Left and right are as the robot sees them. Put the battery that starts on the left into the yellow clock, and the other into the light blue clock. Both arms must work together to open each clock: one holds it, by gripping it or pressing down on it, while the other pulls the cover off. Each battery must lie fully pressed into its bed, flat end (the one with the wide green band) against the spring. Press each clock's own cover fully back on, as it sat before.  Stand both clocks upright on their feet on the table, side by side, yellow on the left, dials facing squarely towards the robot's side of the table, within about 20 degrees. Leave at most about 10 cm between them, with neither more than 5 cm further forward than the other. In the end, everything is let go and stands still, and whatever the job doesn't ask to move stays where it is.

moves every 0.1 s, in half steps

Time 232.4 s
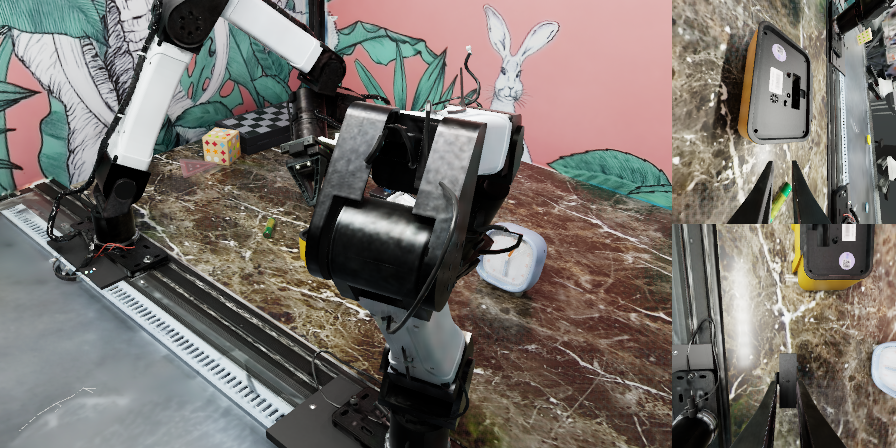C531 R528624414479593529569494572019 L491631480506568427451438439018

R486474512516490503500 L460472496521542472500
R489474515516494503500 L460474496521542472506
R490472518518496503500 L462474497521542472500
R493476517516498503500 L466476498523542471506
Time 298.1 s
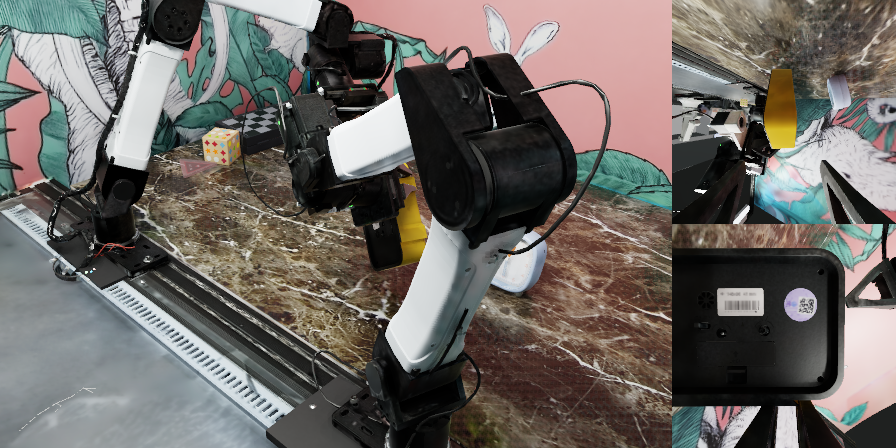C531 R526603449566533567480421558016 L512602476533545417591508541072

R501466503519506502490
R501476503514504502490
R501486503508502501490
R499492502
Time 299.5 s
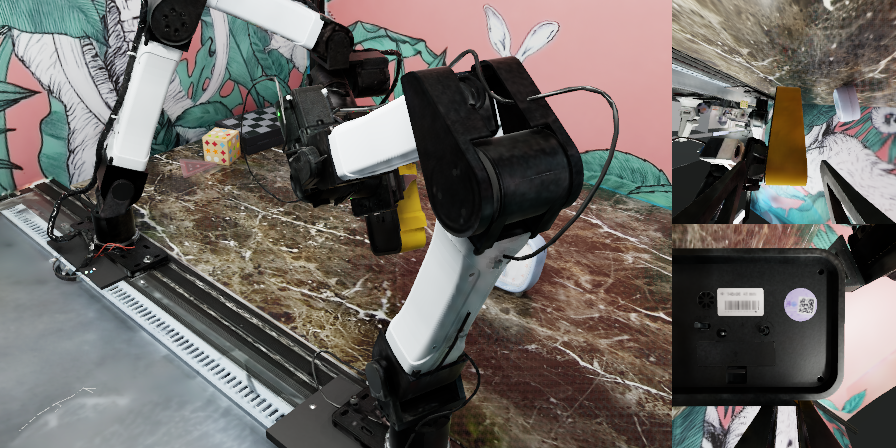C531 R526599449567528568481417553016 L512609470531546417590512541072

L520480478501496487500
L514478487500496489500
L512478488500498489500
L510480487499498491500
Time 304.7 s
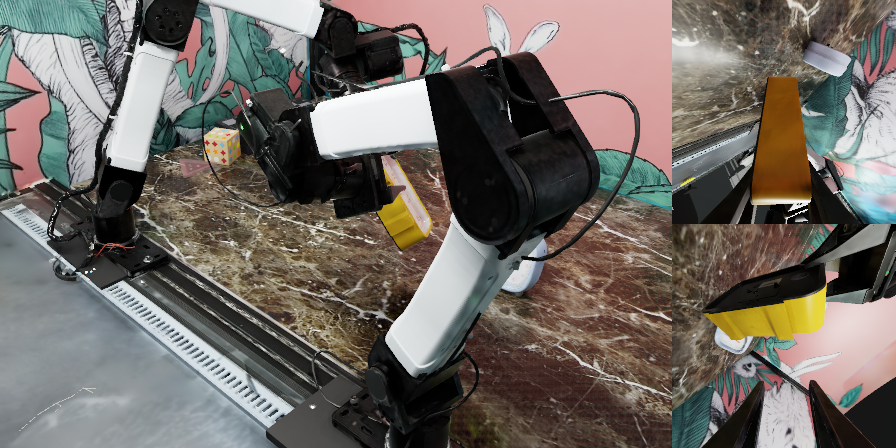C531 R521595440567529568481418554044 L517607469533555424581441492041

L515512526532528455490
L517510527530528454490
L519510528531528452490
L520512528532528451490
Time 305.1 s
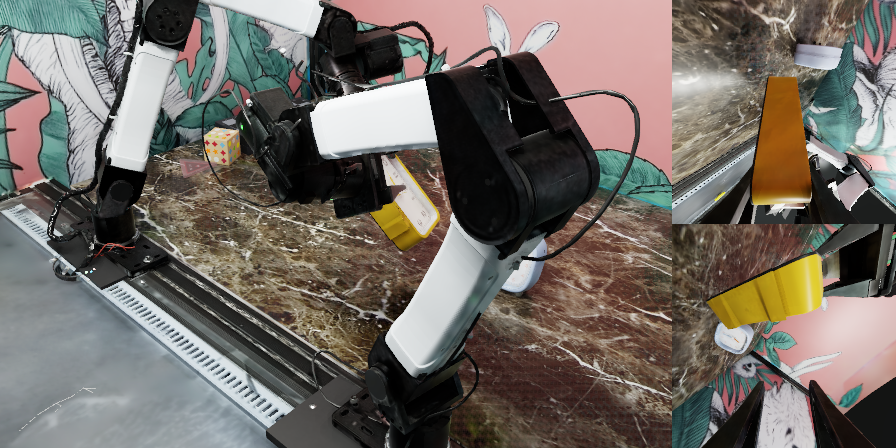C531 R521594440567529568481418554044 L518608471534558426566429475041

L520512528532528451490
L520512528532528451490
L517514527534528451490
L517516527534528451490
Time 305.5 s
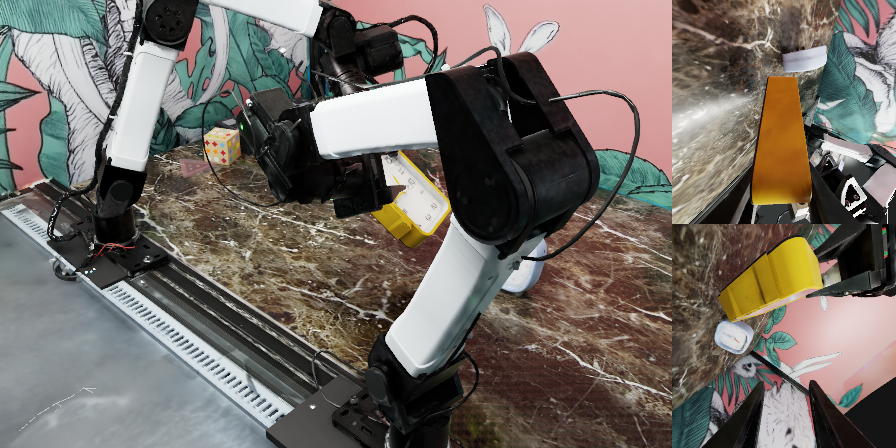C531 R521594440567529568481418554044 L519609474537560429546422458041

L515516526534528451490
L513510521526522461490
L512504518518514473490
L510500513512508481490
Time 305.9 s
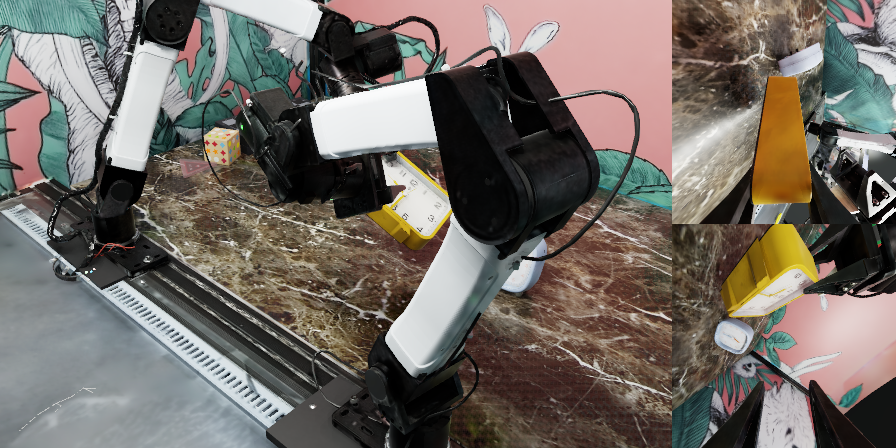C531 R521594440567529568481418554044 L520610475539561431531420448041

L509498510510506487490
L509500510507504488490
L509500510507502490490
L507498509506502492490
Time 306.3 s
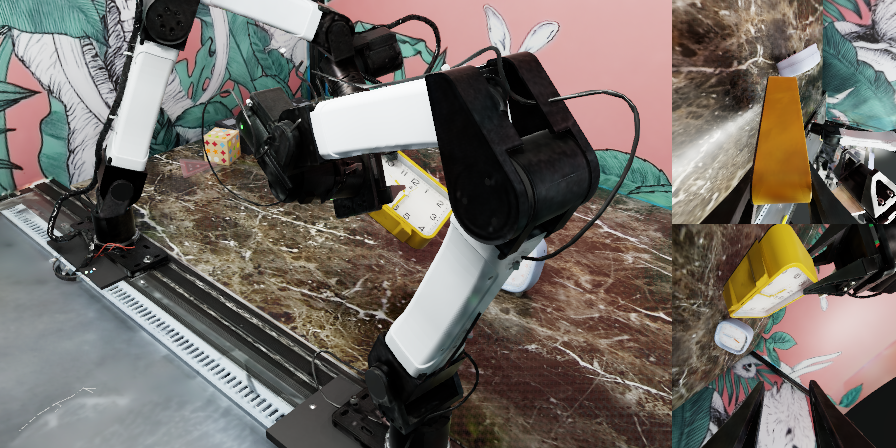C531 R521594440567529568481418553044 L521610476540561431527421445041

L503500508504500495490
L503500503
hold
hold
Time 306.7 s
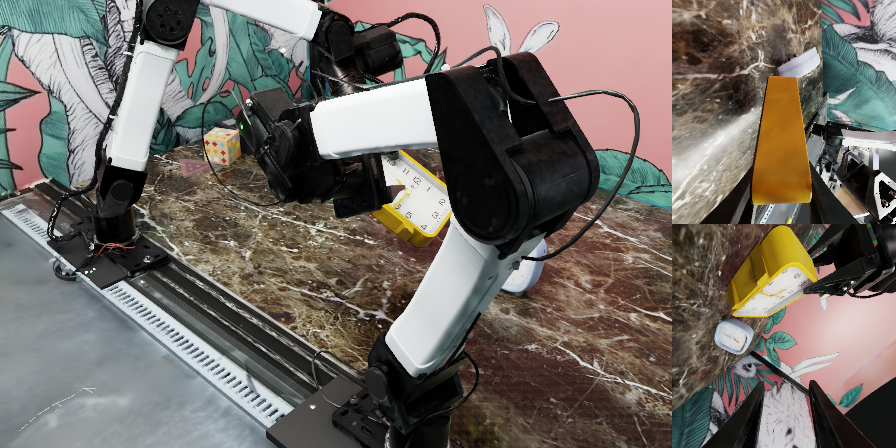C531 R521594440567529568481417553044 L521611477541561432525421444041

hold
hold
L501502503507508490490
L503504508514514478490
L505506513521522467490
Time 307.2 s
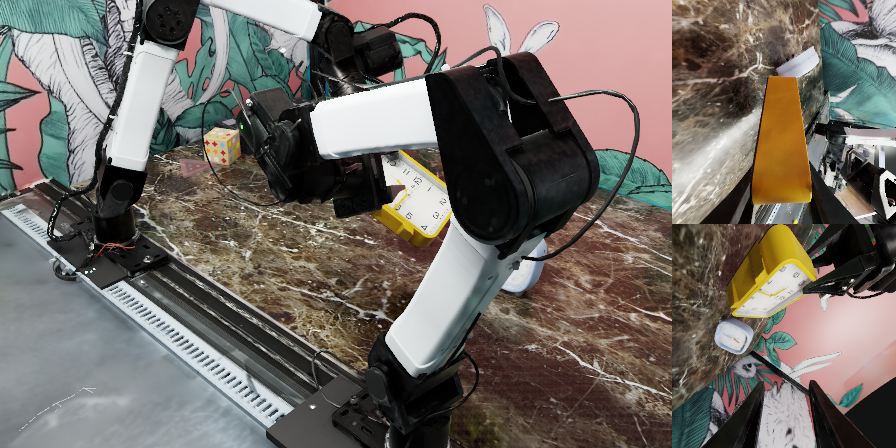C531 R521594440567529568481417553044 L521611477542561433519422441041

L506506516526524461490
L510502517527526457490
L509502515530526456490
L509498515530528454490
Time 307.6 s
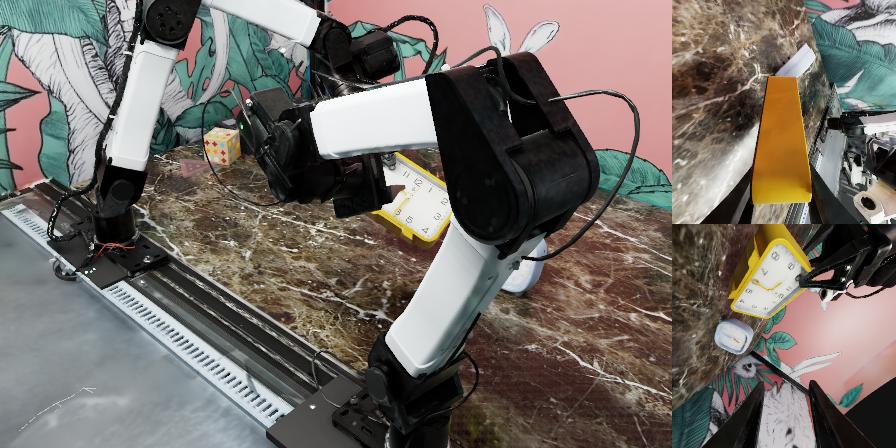C531 R521594440567529568481417553044 L522614479544561434498427431041

L511498516531528452490
L511494516530528450490
L510494513530528450490
L510492511530528450490
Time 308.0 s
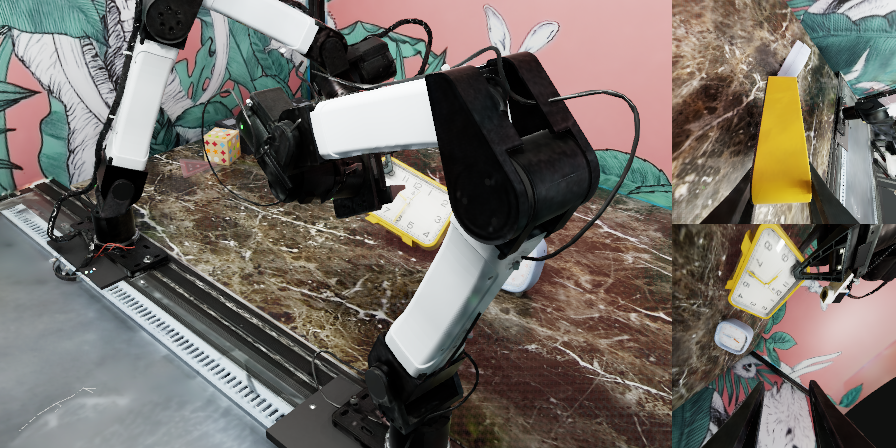C531 R521594440567529568481417553044 L522617481547561436476439424041

L511490509530528450490
L511488509529528447490
L511488509529528447490
L512488507529530447490
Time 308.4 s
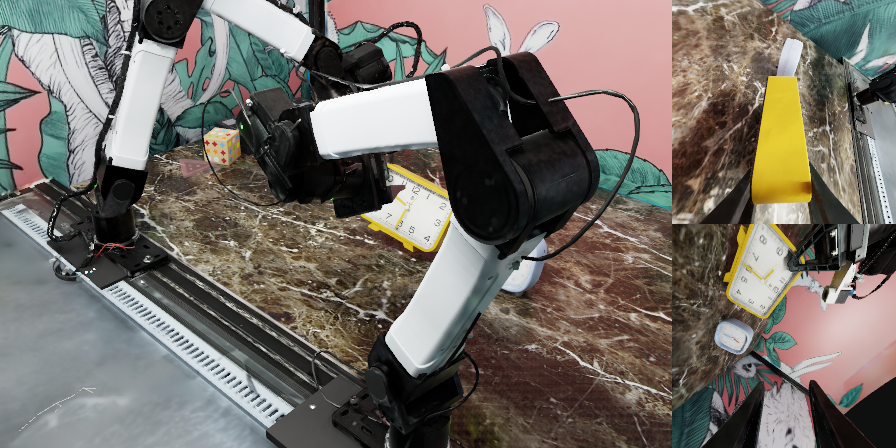C531 R521594440567529568481418553044 L522620482551560438456456422041

L515486506527530446490
L514484504527532446490
L512486503526532446490
L511492500518524458490
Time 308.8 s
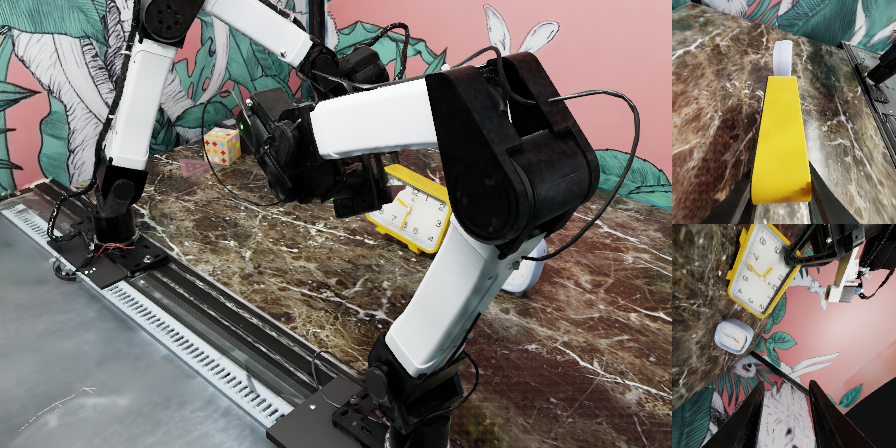C531 R521594440567529568481418553044 L523622484555557439439478424041

L508498497508516471490
L509500495502510481490
L507500494499508487490
L507500494496506489490
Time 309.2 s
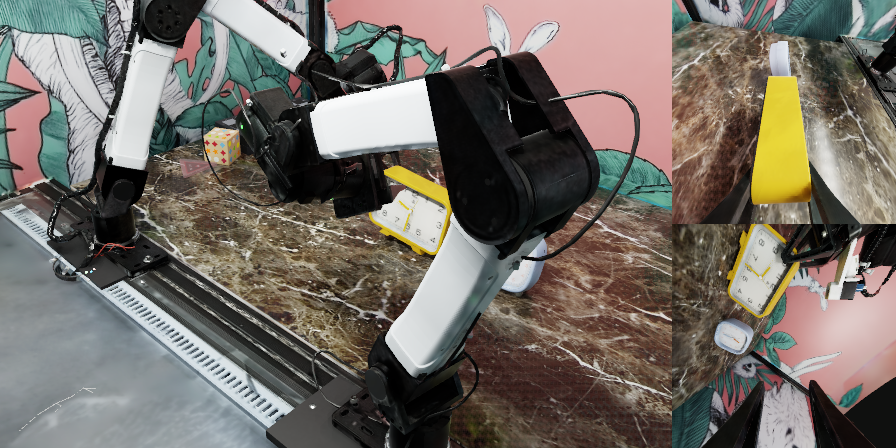C531 R521594440567529568481418553044 L523623484557556440434487426041

L504502495495506491490
L502504494493504495490
L502504494493504495490
L503508493493504497490
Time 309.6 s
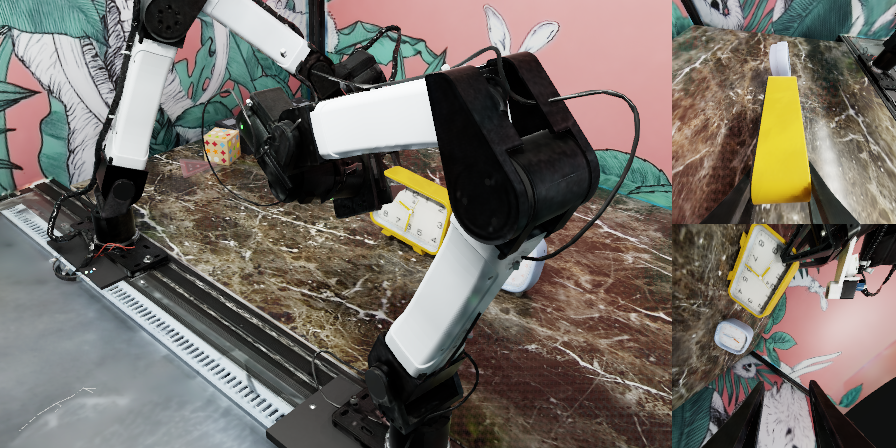C531 R521594440567529568481418553044 L524623484557555440434488426041

L503512493493504497490
L502518494493504497490
L501522494492504499490
L501520494492504499490
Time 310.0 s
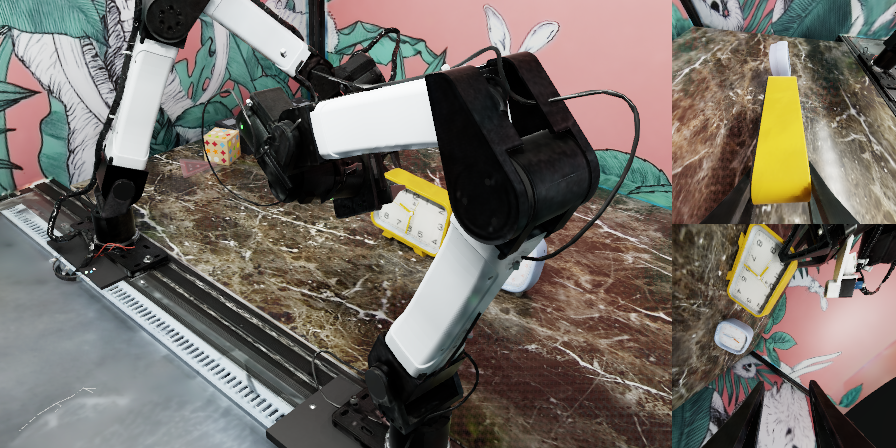C531 R521594440567529568481418553044 L524624484558555439433489426041

L501518494494502499490
L501516494494502499490
L501516494495502502490
L500514496495502502490
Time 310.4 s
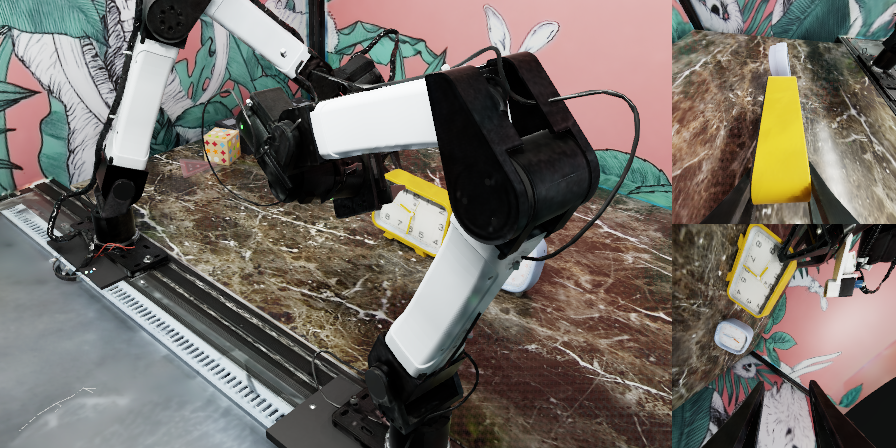C531 R521594440567529568481418553044 L524625484558553439433490427041

L500514496494502504490
L500514496494502504490
L499512497
L498510499
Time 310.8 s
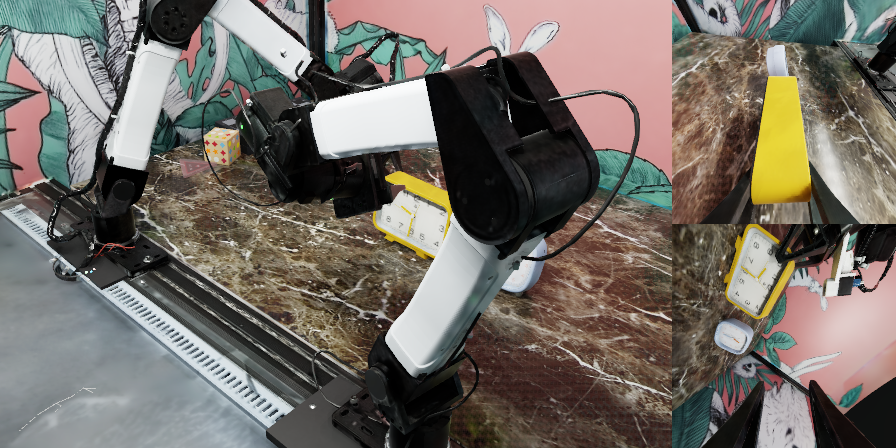C531 R521594440567529568481418553044 L524625483558551436431488428041

L497508501
L497508501502498505490
L497508501502498505490
L497508501
L497508501
L497508503
L497508503
L498506504
L499506502
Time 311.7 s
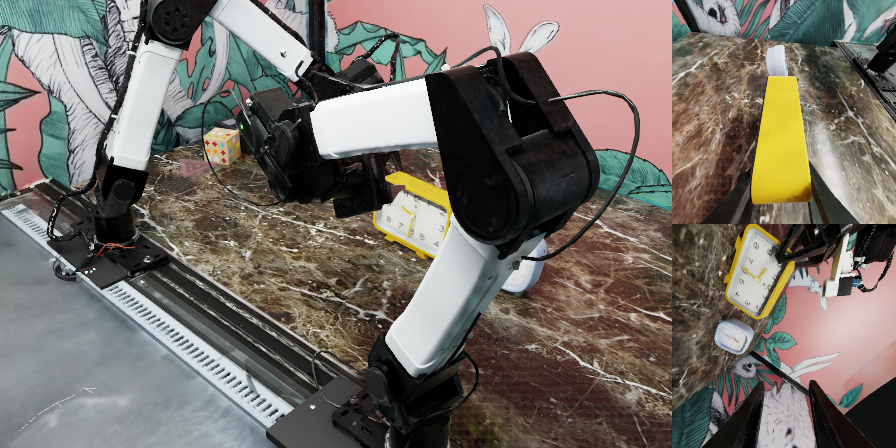C531 R521594440567529568481418553044 L524625483558551436431488428041

L498506504
L498506504
L498504504
L499504502
L499504502
L499504502
L499504502
L499504502
L499504502
L499504502502498501532
L499504502501498503532
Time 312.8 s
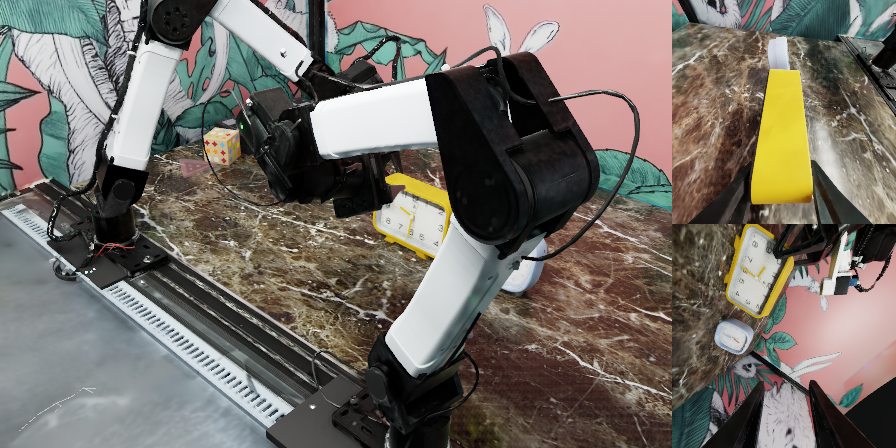C531 R521594440567529568481418553044 L524628484557555439433487427061

L501496498499502497520
L504482491495504491500
L507478490494506489500
L507480490494506489500
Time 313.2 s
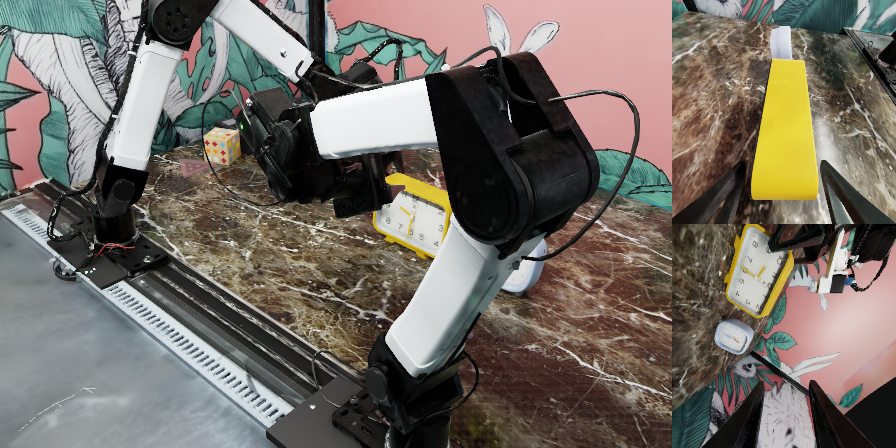C531 R521594440567529568481418553044 L523629485556557440434486426072

L489464510492506488500
L470452529494506489500
L460446542495504491500
L457438545499504493500
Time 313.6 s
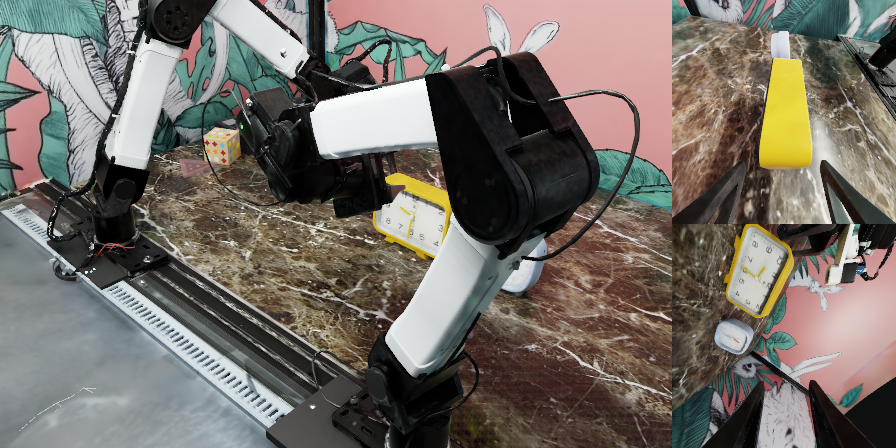C531 R521594440567529568481418553044 L519627489557554437434484427072

L482402516501506492508
L502374490502506490508
L516360472501506492513
L519360460501504494509
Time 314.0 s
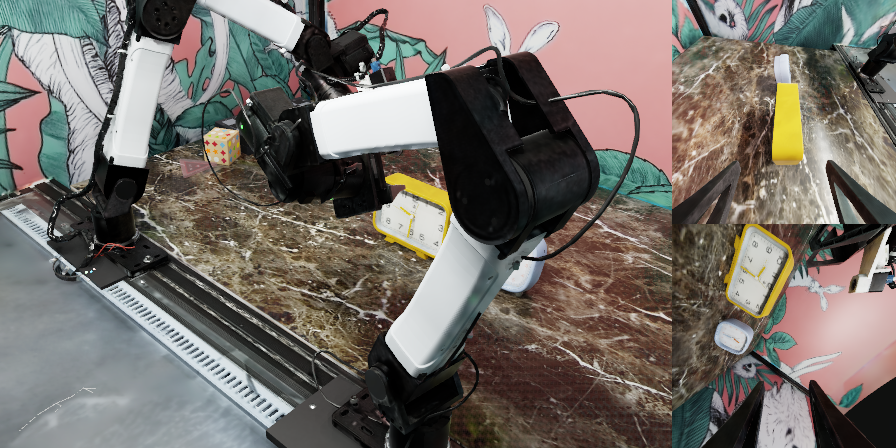C531 R521594440567529568481418553044 L521612491558552438432488427085

L523378456496502498511
L522392453497500503507
L513426469
L503452484
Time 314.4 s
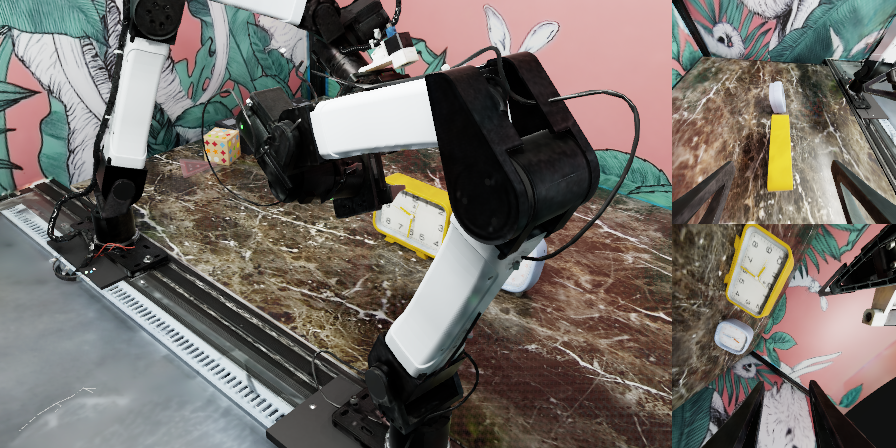C531 R521594440567529568481418553044 L525599484557551435430488429093

L494474498
L494478504
L496476505
L498476504504496495500
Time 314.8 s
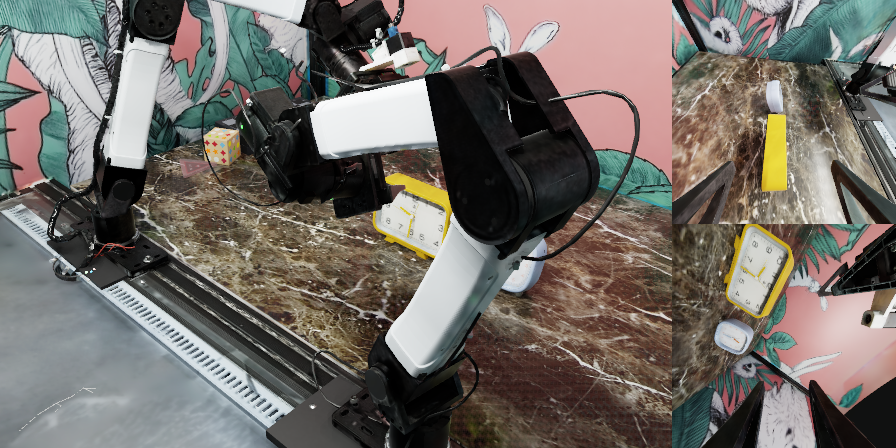C531 R521594440567529568481418553044 L525599483556552435431485429093

L498478504504498495500
L501486503
L503498503
L501504503
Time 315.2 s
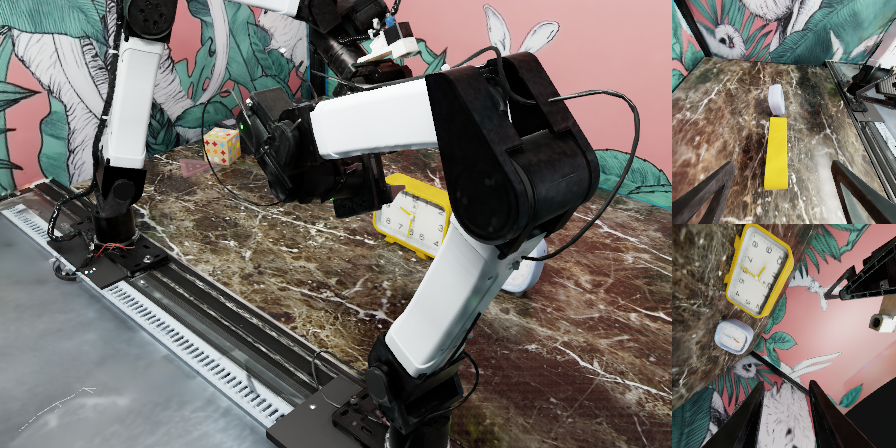C531 R521594440567529568481418553044 L524595483557552436431488428093

L501506503
L500506500
L500506500
L500506500
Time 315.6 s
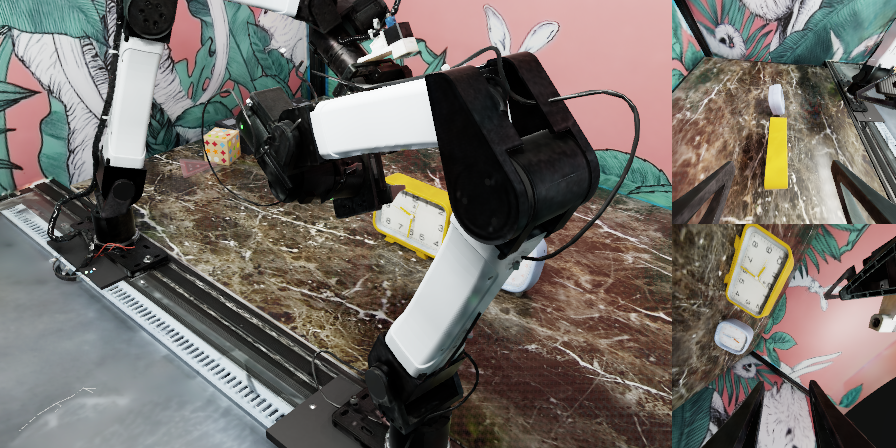C531 R521594440567529568481418553044 L524596483557552436431488428093

L500506500
L500506500
L500506500
L500506500
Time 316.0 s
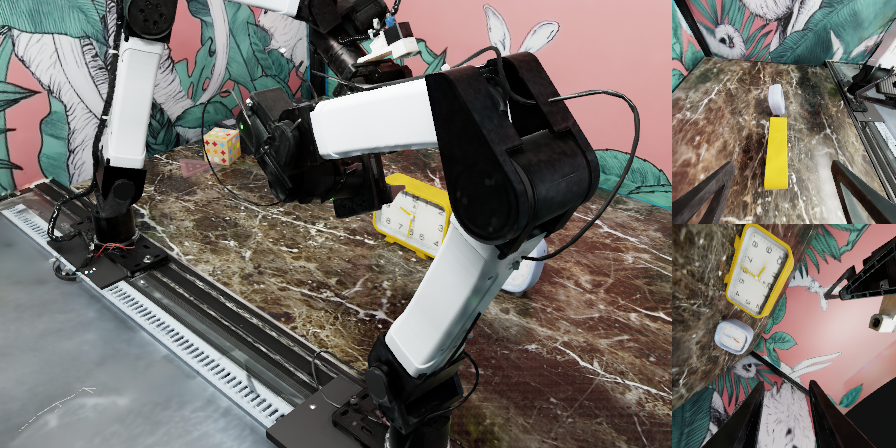C531 R521594440567529568481418553044 L524596483557552436431488428093

L500504500
L500504500
L500504500
L500504500
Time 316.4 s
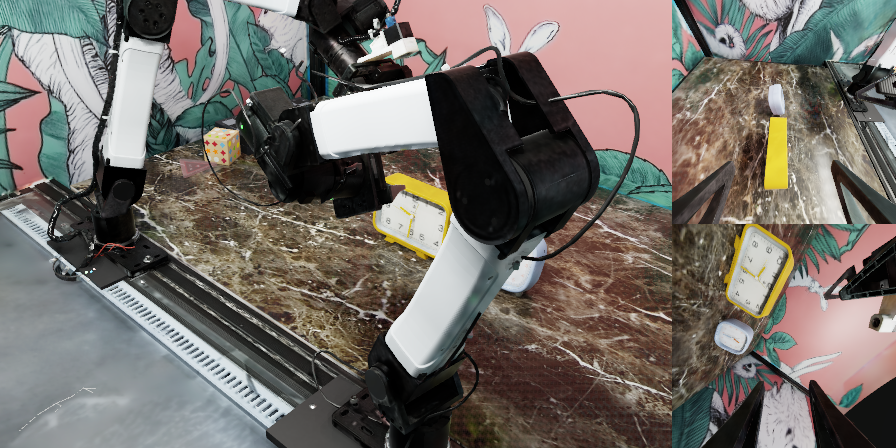C531 R521594440567529568481418553044 L524596483557552436431488428093

L500504500
L500504500
L500504500
L500504500
L500504500
L500504500
done
